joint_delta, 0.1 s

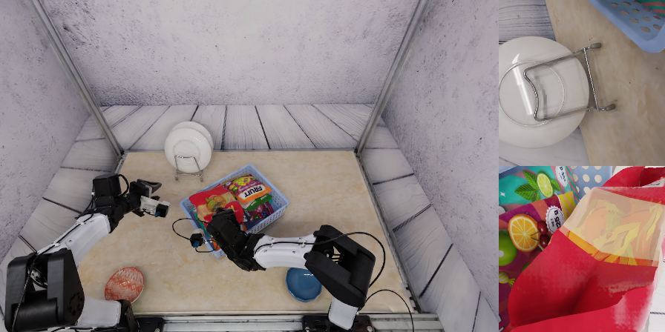R joints 60 100 53 13 34 -70, 309 40 135, 83 31 -46, 43 17 89, 52. L joints 8 81 46 -3 32 111, 394 271 169, 73 -43 -52, -46 25 -85, 46. Camera -134 -54 893, 66 0 -75, -1 -100 -1

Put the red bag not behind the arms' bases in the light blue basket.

R499509479518495495462 L500500500500500500501
